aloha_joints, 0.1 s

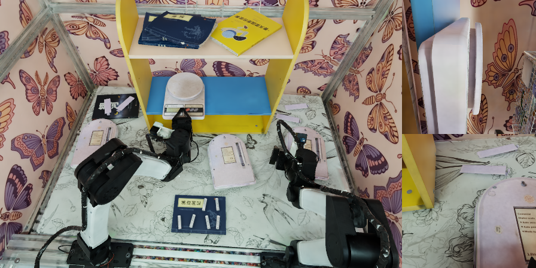R joints -1 83 21 36 4 3, 373 -320 86, 90 -8 -43, -10 -99 -3, 94. L joints -40 116 54 61 -45 -92, 459 77 164, 100 9 -1, 1 3 100, 44. Camera -98 -27 848, 57 4 -82, 6 -100 -1
[-0.699, 2.032, 0.950, 1.070, -0.778, -1.603, 0.47, -0.022, 1.448, 0.369, 0.636, 0.062, 0.056, 1.00]

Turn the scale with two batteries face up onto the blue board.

[-0.705, 2.046, 0.939, 1.051, -0.793, -1.589, 0.52, -0.022, 1.448, 0.369, 0.636, 0.062, 0.056, 1.00]
